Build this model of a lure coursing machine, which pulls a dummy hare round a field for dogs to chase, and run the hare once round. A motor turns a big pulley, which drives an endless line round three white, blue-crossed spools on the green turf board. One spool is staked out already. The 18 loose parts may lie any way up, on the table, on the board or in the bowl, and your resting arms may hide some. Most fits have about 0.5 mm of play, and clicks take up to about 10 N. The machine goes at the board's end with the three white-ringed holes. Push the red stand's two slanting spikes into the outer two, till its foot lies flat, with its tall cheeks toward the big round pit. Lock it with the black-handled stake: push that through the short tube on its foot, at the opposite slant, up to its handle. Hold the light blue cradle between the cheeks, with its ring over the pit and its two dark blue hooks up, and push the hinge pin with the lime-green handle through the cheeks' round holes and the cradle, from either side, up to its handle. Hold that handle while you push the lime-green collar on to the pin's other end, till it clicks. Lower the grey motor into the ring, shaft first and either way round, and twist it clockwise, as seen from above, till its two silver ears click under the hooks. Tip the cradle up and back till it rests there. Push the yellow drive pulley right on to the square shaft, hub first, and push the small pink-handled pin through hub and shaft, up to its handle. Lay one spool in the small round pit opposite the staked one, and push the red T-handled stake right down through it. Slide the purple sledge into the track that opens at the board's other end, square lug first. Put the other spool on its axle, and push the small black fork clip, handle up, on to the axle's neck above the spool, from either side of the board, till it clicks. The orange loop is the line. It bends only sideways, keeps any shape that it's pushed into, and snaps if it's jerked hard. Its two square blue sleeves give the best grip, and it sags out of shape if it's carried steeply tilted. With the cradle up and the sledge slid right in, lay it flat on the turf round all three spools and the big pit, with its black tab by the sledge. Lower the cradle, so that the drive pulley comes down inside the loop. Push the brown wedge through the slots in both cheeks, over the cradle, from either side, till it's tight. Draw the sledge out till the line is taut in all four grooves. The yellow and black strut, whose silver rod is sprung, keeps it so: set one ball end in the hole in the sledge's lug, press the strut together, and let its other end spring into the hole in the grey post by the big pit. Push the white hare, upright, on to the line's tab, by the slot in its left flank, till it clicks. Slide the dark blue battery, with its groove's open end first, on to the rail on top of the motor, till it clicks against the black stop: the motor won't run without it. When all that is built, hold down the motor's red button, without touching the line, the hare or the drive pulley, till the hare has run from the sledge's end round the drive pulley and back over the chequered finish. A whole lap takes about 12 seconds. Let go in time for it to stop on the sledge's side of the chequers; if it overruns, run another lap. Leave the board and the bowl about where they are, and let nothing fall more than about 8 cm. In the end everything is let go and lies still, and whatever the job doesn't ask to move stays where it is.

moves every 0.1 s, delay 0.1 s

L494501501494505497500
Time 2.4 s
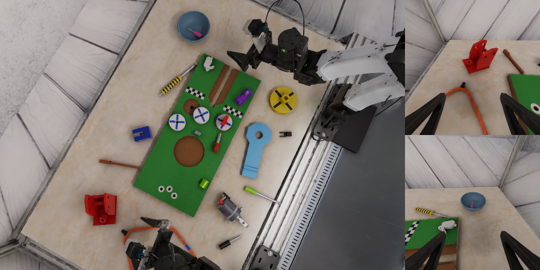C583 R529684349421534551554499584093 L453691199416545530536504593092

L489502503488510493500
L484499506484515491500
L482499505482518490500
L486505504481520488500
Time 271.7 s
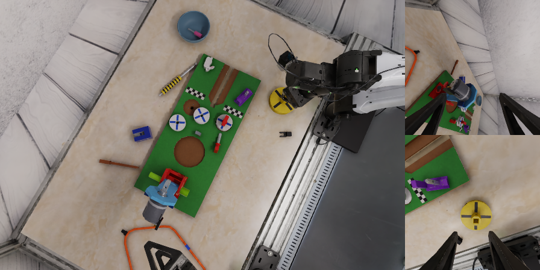C583 R571688307483598515580505560053 L474642204424536554491412547089

R509514495499500494500 L488482499491499503500
R510512496499500494500 L489481499493499504500
R509510497499500495500 L493484499495499504500
R508507497499500495500 L494485499496500503500
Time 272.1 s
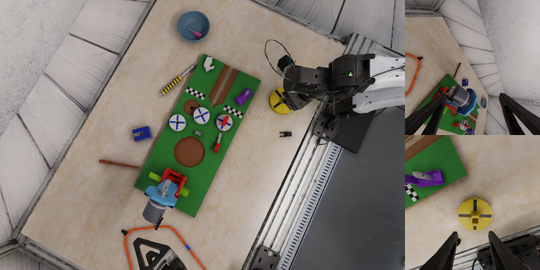C583 R573691306486598514580503560053 L470640205424541550490417554089

R507505498499500496500 L494485500497500503500
R506504498499500496500 L493483501497500504500
R507504498499500496500 L494483501497500504500
R507504498499500496500 L493483500497499504500
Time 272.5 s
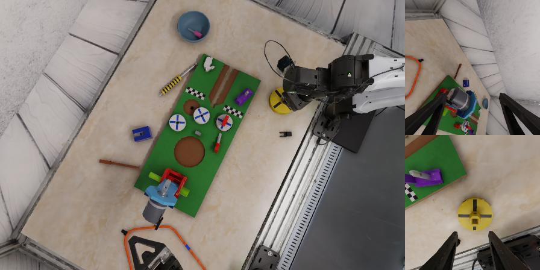C583 R573692306486598514580503560053 L468639206425543549490418557089

R507504498499500496500 L495484499498499504500
R506503498500500497500 L497486499499499504500
R504502498 L500488498499500503500
R503501499 L500488498499500503500
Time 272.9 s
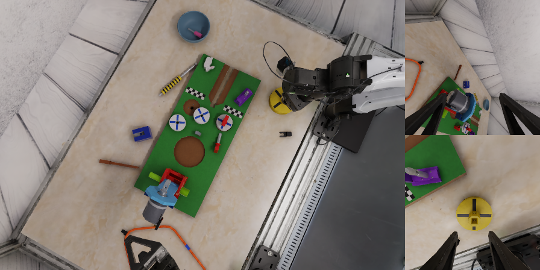C583 R573693305488598513580501560053 L466638206424544548490419558089

L500487499500500504500
L500487499500500504500
L500488499500499504500
L500490499
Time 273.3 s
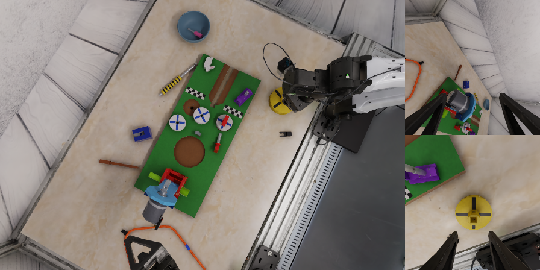C583 R574693305489599513580501560053 L466637206424544548491420559089

L500493499
L501496500
L501497500
L501497500
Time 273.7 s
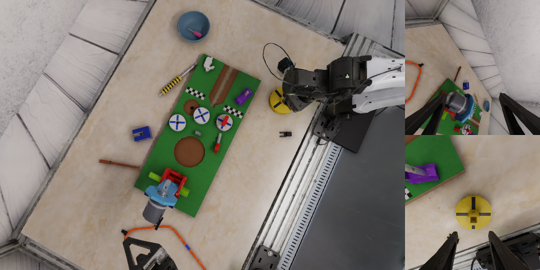C583 R574693305489599513580501560053 L466636205423542547492420559089

hold
hold
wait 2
R496509503
R493516504500499501500
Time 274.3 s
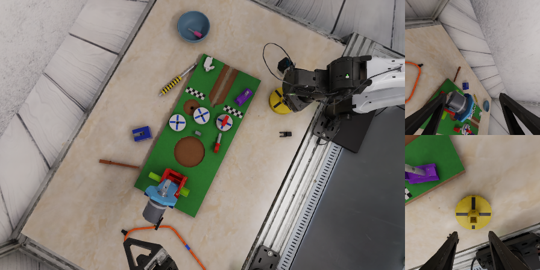C583 R574693305489599513580500560053 L466635205423542547493420559089

R492518504
R491516504
R490513504500499503500
R492512503
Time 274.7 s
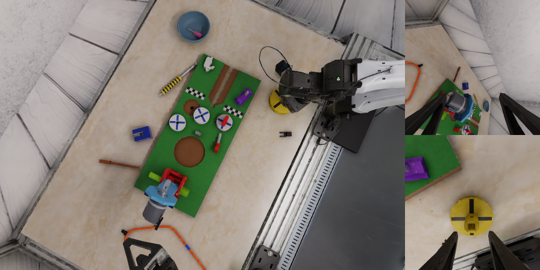C583 R575698306492599513580499560053 L466635205422542547493419559089

R493511503
R494509502
R495508503499499501500
R496508502
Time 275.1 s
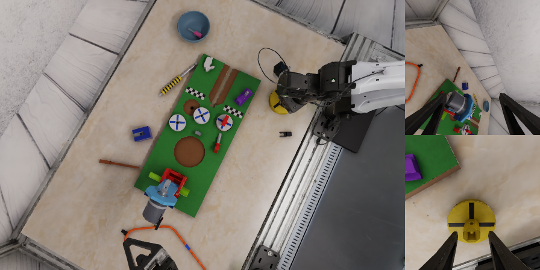C583 R574702306491599514580499560053 L466635205422541548493419559089

R496509502
R497507500
R496504500
R495501500
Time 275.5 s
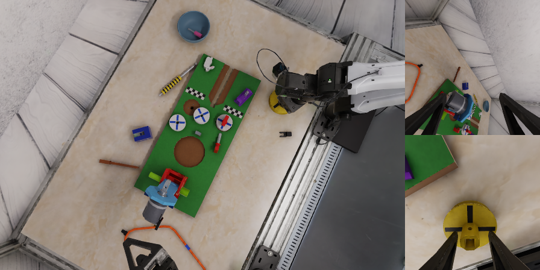C583 R574705307492599514580498560053 L466635205422541548493419559089

R496500500
R497500500
R497501500
R497500499
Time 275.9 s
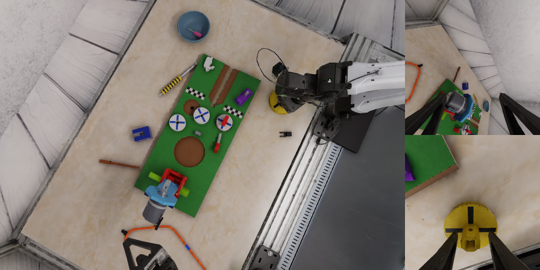C583 R574705307491599514580499560053 L466635205422541548493419559089

R498500499
hold
hold
R499500499500500500460
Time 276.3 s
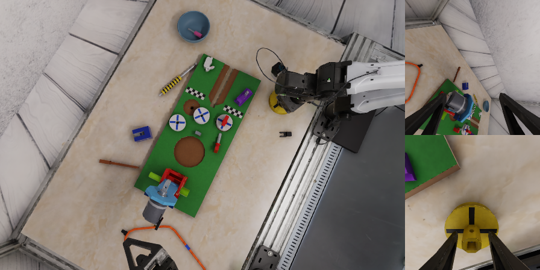C583 R574705307491599513580500561053 L466635205422541548493419559089

R499500500500500500460
R499500500500500500466
R500500500501501500476
R500500500501500499476
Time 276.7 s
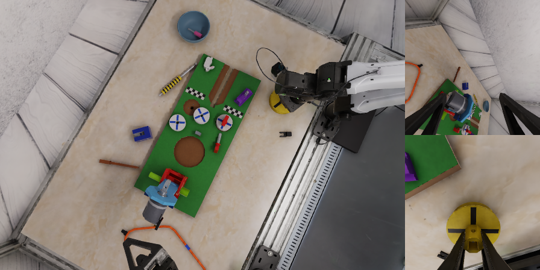C583 R573705307491599512580500561025 L466635205422541548493419559089

R500500500501501499476
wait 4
R500487500500500498490 L506503506494505503500
R500474498498500496490 L511506511487509506500
R492461498498499498490 L515508514483511508500
R486454497497499500490 L515509511482511509500
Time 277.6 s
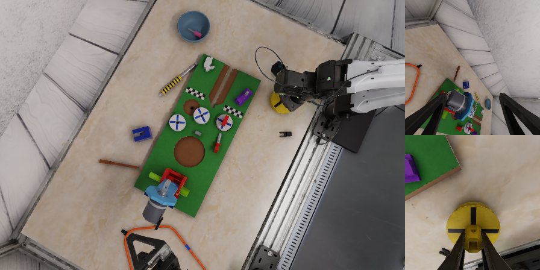C583 R573702307492599512580499560025 L468635208424541550499422563089

R487456496496498500490 L513511506482509508500
R485460494495498499490 L512511505482508508469
R482462492494497499490 L513512506482508508469
R479464491494497500490 L514513506482508508484
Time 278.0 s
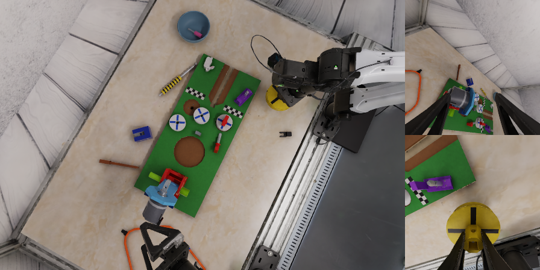C583 R565688306489599509579503561025 L472636213426542553513432572067

R475466490493496501490 L514514505483507508484
R472468488492495501490 L513514504483507508485
R470471486491495501490 L512513504483507508491
R468473483490494502490 L512511504484508508500
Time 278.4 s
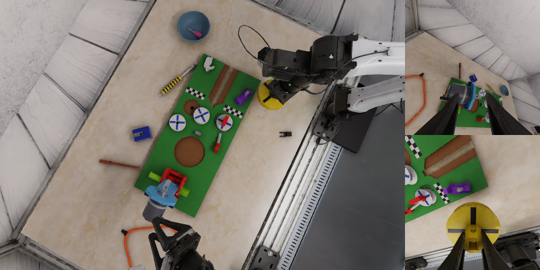C583 R556679304488599502578508563025 L477638217428543554526444579044

R467475481489494503490 L512511505484508508500
R467475480489494504490 L513512505484508508500
R466477478488493505490 L513513505483508508500
R465478476487492505490 L513513505483508508500
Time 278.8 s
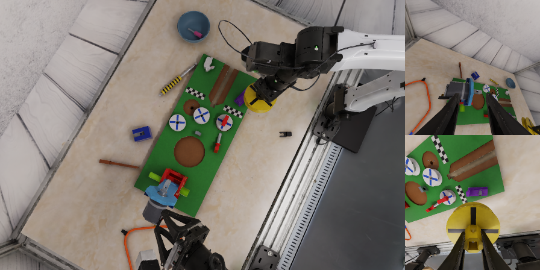C583 R544672301485599493574516565025 L480639220430544556539457582043

R464479474486491505490 L512513504484507508500
R463481471483490507490 L513514505483508509500
R464482468481489508490 L514515506481509511500
R474485473484490507490 L511512504484508509500
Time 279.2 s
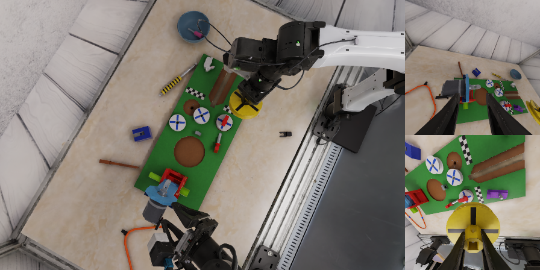C583 R533668295483596479569527567026 L485641224432545557550472582043

R477486472483489509490 L512512505483508510500
R480488470482488511490 L512512506482509511500
R486492471481488511490 L516515510480512513500
R491497473480489510490 L516517510479512514500
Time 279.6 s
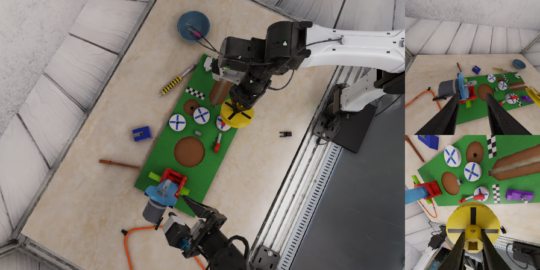C583 R527667289481592465563539567026 L489642227433545559560486579043

R496499480485492507490 L515518511479512514500
R498497486490494505490 L514516512479512515500
R495492492494497506490 L513514512480512516500
R496492494495498505490 L514513512480513516500
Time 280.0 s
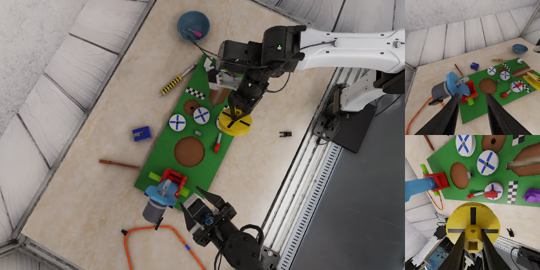C583 R526668283479585452555551566026 L496646233437547561573511567043

R497493495496498504490 L514513512480513517500
R499494496496498503490 L514513513481513517500
R499495497497499502490 L514513513481513517500
R500496498 L513513513481512517500
